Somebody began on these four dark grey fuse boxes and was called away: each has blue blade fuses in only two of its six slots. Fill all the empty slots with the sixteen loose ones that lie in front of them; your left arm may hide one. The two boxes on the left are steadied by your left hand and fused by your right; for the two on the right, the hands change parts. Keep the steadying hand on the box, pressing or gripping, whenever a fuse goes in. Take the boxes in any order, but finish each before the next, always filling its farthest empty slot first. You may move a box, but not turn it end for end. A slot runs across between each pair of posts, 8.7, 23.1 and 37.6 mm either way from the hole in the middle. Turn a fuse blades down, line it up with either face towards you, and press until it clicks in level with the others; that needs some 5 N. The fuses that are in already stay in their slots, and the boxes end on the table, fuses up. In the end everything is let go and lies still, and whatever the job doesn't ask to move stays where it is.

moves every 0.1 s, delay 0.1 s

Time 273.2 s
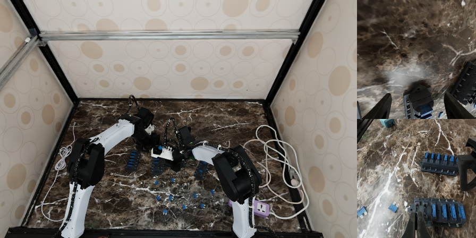C552 R478716356422561489491506599004 L469725380534594500594466506070

R502499513506503499500 L505509475489502497500
R502499511505503499500 L505507477490502497500
R502499509504502500500 L504504483492501498500
R502498506503502500500 L502503489494501498500
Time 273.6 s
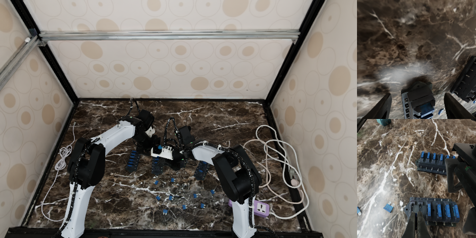C552 R478716358422562493493502600004 L470727376536593495593464507070

R501499502 L500502494497500499500
L499501497
R501499499 L498500500
R501499498 L498499502
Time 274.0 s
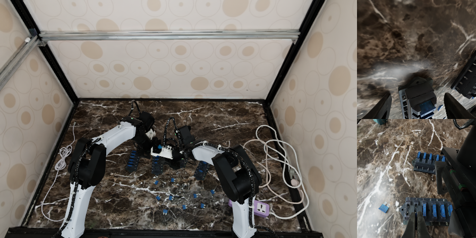C552 R478716360422563495493499600004 L471728373537592490593463508070

R501499498 L499498503
R501499498 L499498502
R501498499 L499498502
R500497500 L499498502
R500497500 L499498502
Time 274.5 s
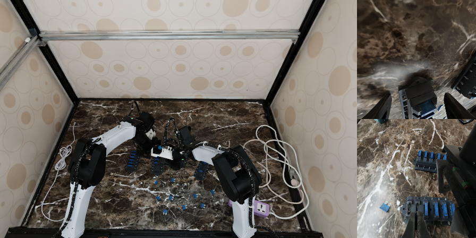C552 R478717359422563495493500600004 L471728373537592490593463508070

R500497500 L499498502
R500497500 L500498502
R500497500 L501499502501501500494
R500497500 L503500503501502500494
R499497500 L504501504501503500489
R498497500 L505501505501504500489
R496498501 L504502505501503501489
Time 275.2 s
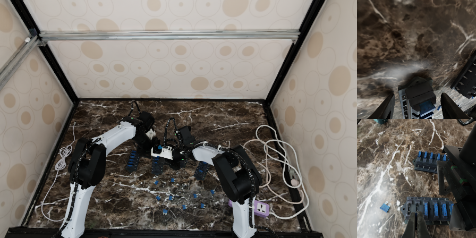C552 R478716359422563495494500600004 L471728374538592490593463508059

R495498501500501500500 L503503502500503501489
R492498501 L502503500500503501489
R491498503500502500500 L502502500500503501489
R489497504 L502502501500503501489
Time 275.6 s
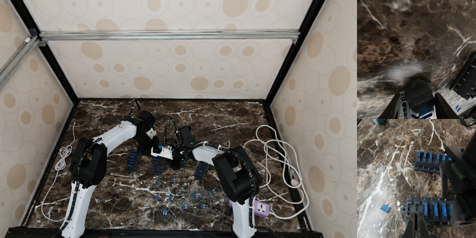C552 R478716359422563495495502600004 L472728374537592490593463508045

R488497504 L502502501500503501494
R489497505502501500500 L502502500501502500494
R490497506 L501502499500501500494
R491497507 L500502499500501500504
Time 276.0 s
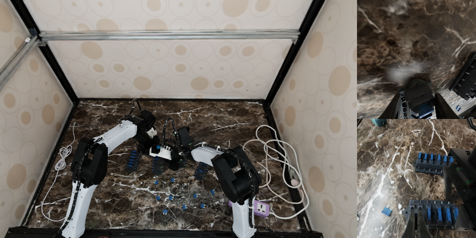C552 R477716358422563495496503600004 L472728375537592490593463506045

R492496507 L500502499
R493496507 L500502499
R493497506 L500502499
R493497506 L500502499
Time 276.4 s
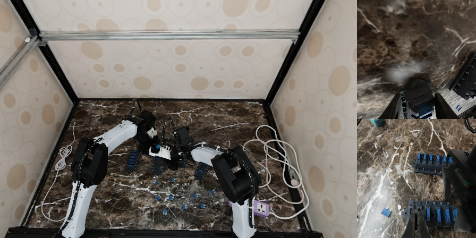C552 R476716359422563496497503600004 L472728375537592490593463506045

R494498505 L500502499
R496501503 L500502499
R499504501 L500502499
R500506500 L500502499
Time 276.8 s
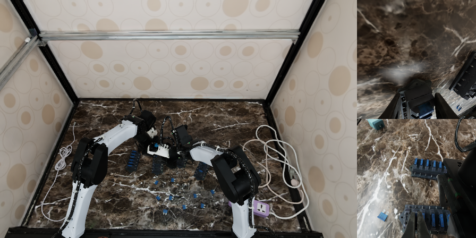C552 R475714360422562498497500600004 L472728375537592490593463505045

R500506499 L499502499
R500506499 L500502499
R500505499 L500502499
R501503499 L499502499
L499502499
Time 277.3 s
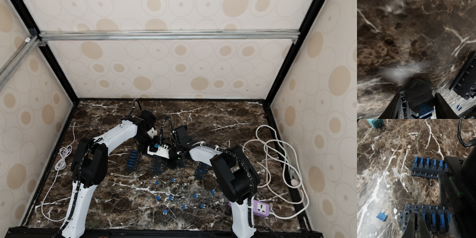C552 R475715360422563497497500600004 L472728375537592490593463505045

L500502499
L499502499
R500506500498502500500 L500502500
R501512500497504499500 L499502499
R501517499496504498500 L499502499
R503521496495503497500 L499502499
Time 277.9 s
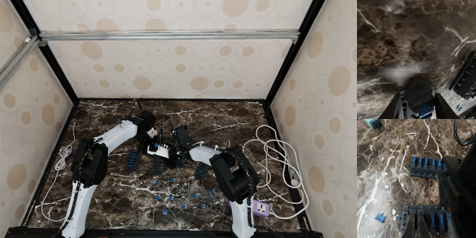C552 R474716361422563498499501600004 L472728375537592490593463505045

R506524491494502495500 L500502499
R509525489494502494500 L500502499
R511522489494502493500 L499502500
R511521489494502493500 L499502500
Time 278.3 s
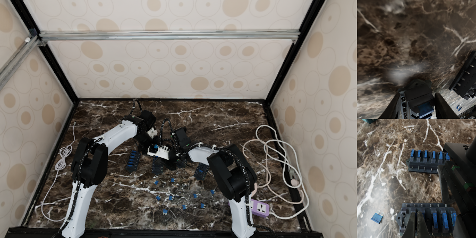C552 R475720361423564499501503600004 L472728375537592490593463505045

R506511492496501497500 L499502500
R501502495499500500500
R501503495 L499502500
R501503495 L499502500
R502503494
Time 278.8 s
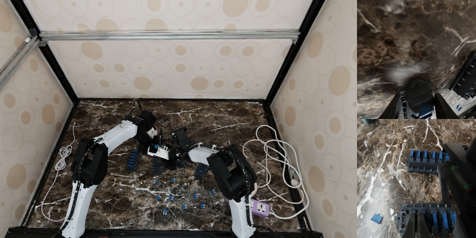C552 R474720361423564499501503600004 L472728375537592490593463505045

R503504494 L500502499
R503504494 L499502500
R503503495
R503503495
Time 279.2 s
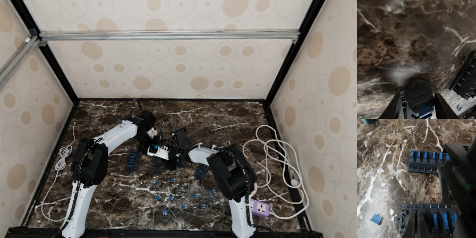C552 R474720361423564499501503600004 L472728375537592490593463505045

R503503495 L499502500
R502503495
R503503495 L500502499
R503503495497499499500 L499502500
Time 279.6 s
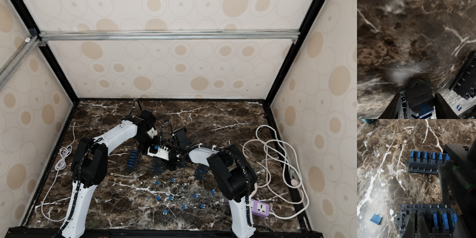C552 R474720361423563500501502600004 L472728375537592490593463505045

R502503495497499499500
R502503495497499499500 L499502500
R502502496 L499502500
R502502496
R502502496 L499502500
R502502497 L500502499
R502502497
R502502497
R501502497 L499502500
R501502497 L499502500
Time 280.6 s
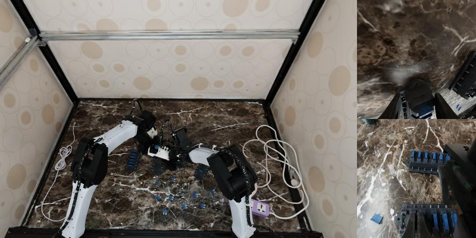C552 R475720361423563499501503600004 L472728375538592489593463505045

R501502498 L498502501
R500502498 L498502501
R500502498 L498502501
R500502498 L498502501
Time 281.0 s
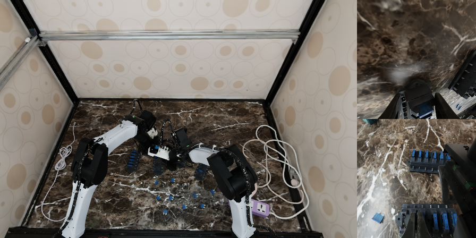C552 R475720360423563498501503600004 L473728374538592489593463505045

R500502499 L498502501
R500502499 L498502501
R500502499 L498502502
L498502502
L498502502
L498502502
L498502502
R500497499 L498502501
R500492500 L498502501
R500486500 L498502501
R500480500 L498502501
R499478501 L497502502
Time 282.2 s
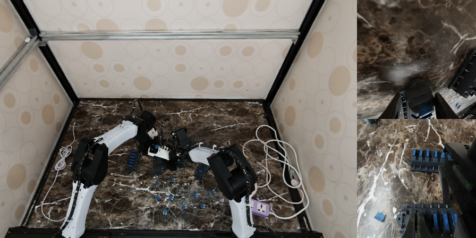C552 R475720360424565497501506600004 L473727374539591488592462505045

R498474502503500502500 L496502504
R497474504506500504500 L496502504502499502500
R496474505509500506500 L496502505502499502500
R495474506512500507500 L495502507503499502500
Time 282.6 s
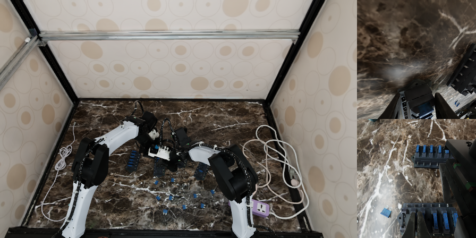C552 R477720358426567494501510600004 L474727372539591486592461505045

R495474506513500509500 L494502508503498503500
R494474508513500508500 L493502509503498503500
R492474510512499508500 L491502511504498503500
R492475511510499507500 L491502511504498503500
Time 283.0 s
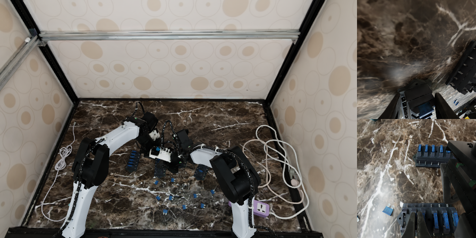C552 R477720357425566496501507600004 L475727371539591485592461505045

R492475511510500507500 L491502511504498503500
R492474511510500507500 L491502511504498503500
R492475510510500507500 L492502510504498503500
R492476510509499506500 L492502511504498503500
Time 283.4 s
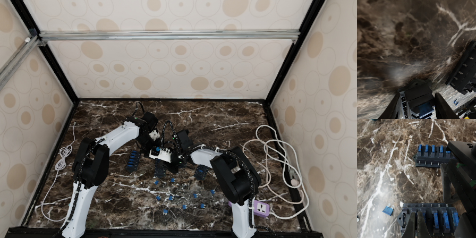C552 R477720357425566497501506600004 L475727371539591485592461505045

R492477510508499506500 L491502511504499503500
R492479510507499506500 L491502511504499503500
R493481509506499506500 L491502511504499504500
R493484509506499506500 L491503511504499504500
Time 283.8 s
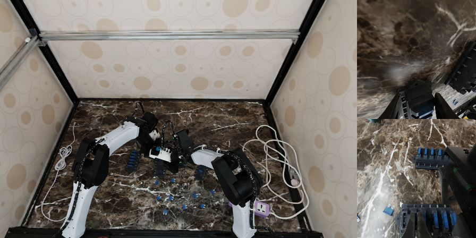C552 R477718357424566498502504600004 L475727371540590485592460506044

R493485508505499505500 L491503510504499504500
R494487508505499505500 L490503510504499504500
R494489507504499504500 L490503510504499504500
R494490507504499504500 L491504509504499504500
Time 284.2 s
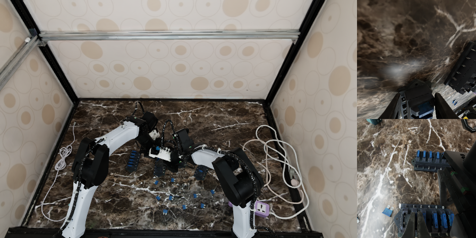C552 R477717357424565500501502600004 L475727371540590485592460506044

R495492506503499503500 L491504509504499504500
R496493505502500503500 L491504508503499504500
R497495504 L492504508503500504500
R499499503 L492505507503500504500
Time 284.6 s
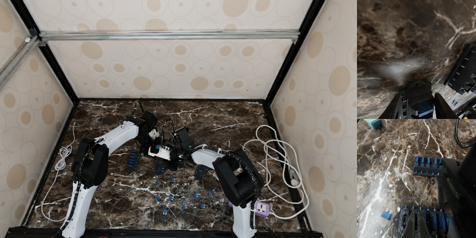C552 R475712359420560500499498600004 L475727372540590486592460505044

R507519499497503494500 L492505506503499504500
R512535495492504490500 L492505506502499504500
R512536494491504489500 L492505506502499504500
R512535494492504489500 L492504506502499504500
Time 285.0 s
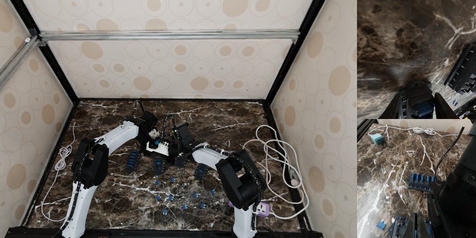C552 R472706361416554502498492600004 L475727372540591487592460505044

R510531494493503491500 L492505506502499504500
R508521496495502494500 L492504506502499504500
R504509499498501497500 L492505505502499504500
L492505505502499504500
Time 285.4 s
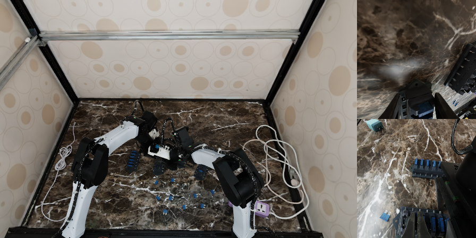C552 R475714359421562500500500600004 L475727372540591487592460505044

R499497501 L492504505502499504500
R498497501 L492504505502499504500
R498497501 L492505505502499504500
R498497501 L492505505502499504500
R499497501 L492505505501499504500
R499497501 L492504505501499504500
R499497501 L492504505502499504500
R498497501 L492504505502499504500
R498497501 L492504505501499504500
R499497500 L492504505501499504500
R500498500501501501500 L492504505501499504500
R500499499500503501500 L492504505502499504500
R501500497500504501500 L492505505502499504500
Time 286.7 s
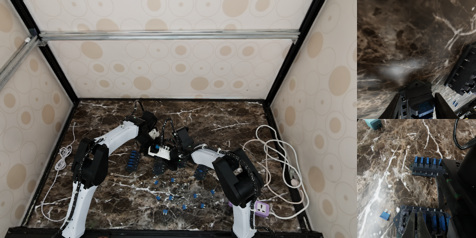C552 R476714359422562501501500600004 L475727372540591487592460505044

R503502495499505500500 L492504505501499504500
R503500495500506500500 L492505504501499504500
R501496497501505500500 L492504504501499504500
R501494496501505500500 L492504504501499504500
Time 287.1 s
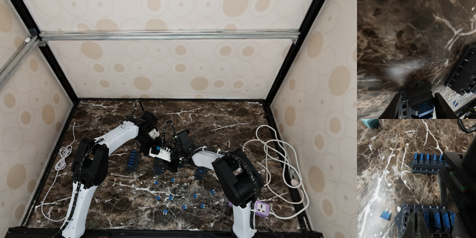C552 R476717358422562503505502600004 L475727372540591487592460504044

R501494496500503500500 L492504504501499504500
R501494496 L492504504501499504500
R501495496 L492504504501499504500
R501495496 L492504504501499504500
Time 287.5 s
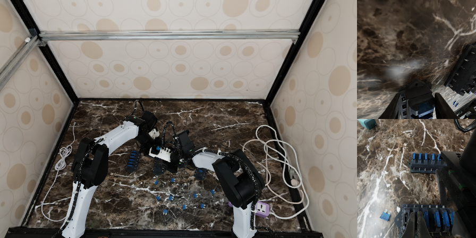C552 R476717358422562505507502600004 L475727372540591487592460504044

R501495496 L492504504501499504500
R501495496 L492504504501499504500
R500496496 L493504504501499504500
R500498496 L493504504501499504500
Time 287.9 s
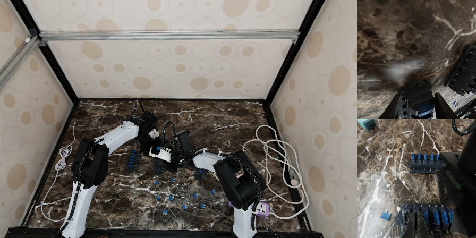C552 R477716358422562506509501600004 L475727373540591487592460504044

R499499497 L493504504501499504500
R499500497 L492504505501499504500
R499500497 L493504505501499504500
R499500497 L493504505502499504500
R499500497 L493504505502499504500
R499500497 L493504505501499504500
R499500497 L492504504501499504500
R499500497 L492504504501499504500
R500500497 L493504505501499504500
R500500497 L493504504501499504500
R499499497 L493504505501499504500
R499499497 L493504505502499504500
R499498497 L493504505502499504500
R498497496 L493504505502499504500
R498496496 L492504504501499504500
R498495496 L492504504501499504500
R497494496 L492504504501499504500
R497494496 L492504504501499504500
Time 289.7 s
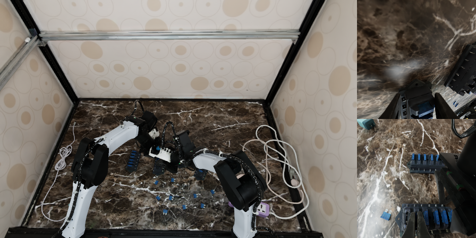C552 R477715358423563507509500600004 L475727372540591487592460504044

R497494496 L492504504501499504500
R497494496 L492504504501499504500
R497494496 L492504505501499504500
R497494497 L492504505501499504500
R497494497 L493504505501499504500
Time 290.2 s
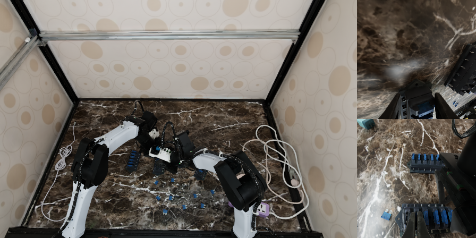C552 R477715357423563507509500600004 L475727372540591487592460505044

R498494497 L493504506502499504500
R498495499 L493504507503499503500
R498495500 L494504509503499503500
R498495501 L494504509504499503500
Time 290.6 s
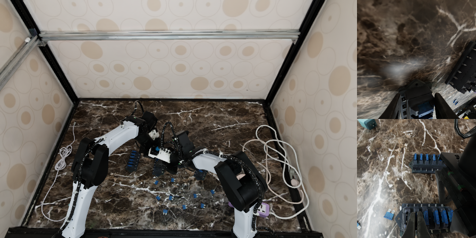C552 R477715356423564506509501600004 L475727371539591485592461505044

R498495501 L493504509504499503500
R498495501 L494504509504499503500
R498496501 L494504510504499503500
R498496501 L493504510504499503500
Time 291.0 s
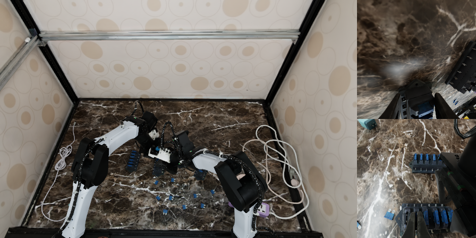C552 R477715356423564506509502600004 L475727371539591485592461505044

R498496501 L493504510504499503500
R498496501 L493504510504499503500
R498496501 L493504510504499503500
R499497501 L494504510504499503500
R503507509503503498500 L494504509503499503500
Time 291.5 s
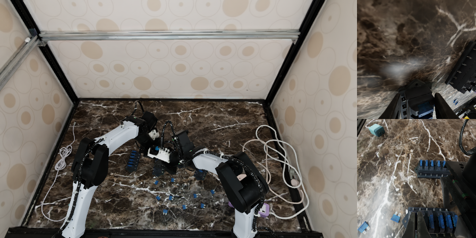C552 R475711354420560501504504600004 L475727371540591485592461505044

R507513514504506495500 L493504509503499503500
R500500500500500500500 L493504508503499503500
R500500500 L493504508503499503500
L494504508503499503500
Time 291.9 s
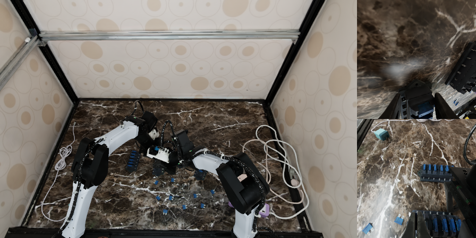C552 R474710353419558499503505600004 L475727372540591486592461505044

R502501503 L494504507503499503500
R502502503 L493504507502499503500
R502502504 L493504507502499503500
R502502504 L494504506502499503500
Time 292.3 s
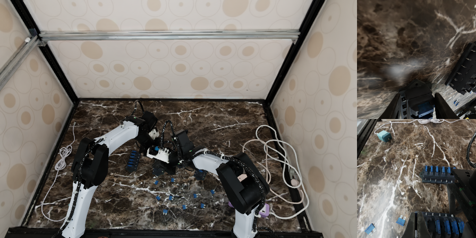C552 R474710352418558498501506600004 L475727372539591486592461504044

R502502504 L494504506502498503500
R501502503 L493504506502498503500
R501503502 L493504506502499503500
R501503502 L493504506502498503500
R501502502 L493504505502499503500
R501502501 L493504505501499503500
L493504505501499503500
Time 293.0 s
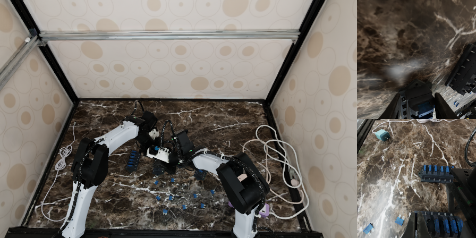C552 R474710353419558499503505600004 L475727372539591487592461504044

L493504505501499503500
L493504505501499503500
R501503501500499499500 L493504505501499503500
R502504503501498499500 L494504505501499503500
R504508507502496498500 L493504505501499503500
R507513511503494497500 L493504505501499503500
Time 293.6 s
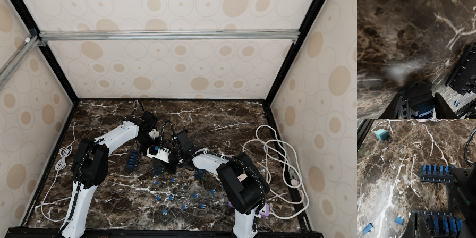C552 R474710353419559499502504600004 L475727372539591487592461504044

R509518512502493496500 L493504505501499503500
R510521510501492496500 L494504505501499503500
R508518504500492496500 L494504505501499503500
R506515501500492498500 L494504505501499503500
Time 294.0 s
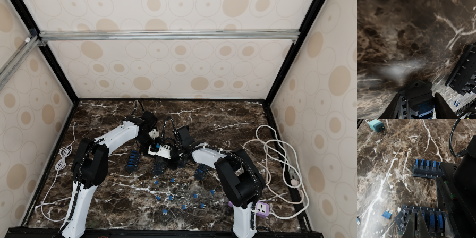C552 R476713359422562499499499600004 L475727372539591487592461504044

R504510497499493499500 L493504505501498503500
R502508495498495500500 L493504505501499503500
R501507494497496501500 L493504505501499503500
R501506495497497501500 L493504505501499503500
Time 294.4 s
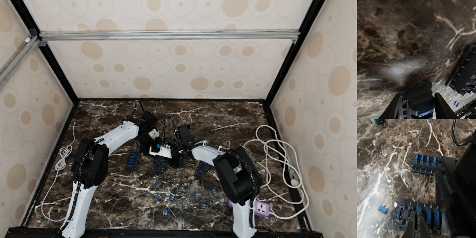C552 R477714360423564498495497600004 L475727372539591487592461504044

R500506495497497501500 L494504504501499503500
R500506495497498501500 L494504504501499503500
R500505496497498501500 L493504504501499503500
R501503497 L494504505501499503500
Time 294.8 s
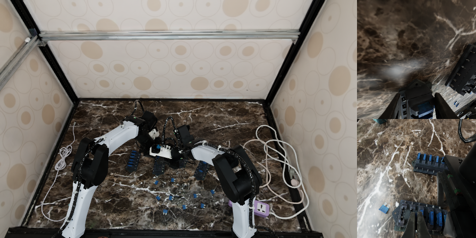C552 R477715359423564496493499600004 L475727372539591487592461504044

R501501498 L494504504501499503500
L493504504501499503500
L493504505501499503500
L494504505501499503500
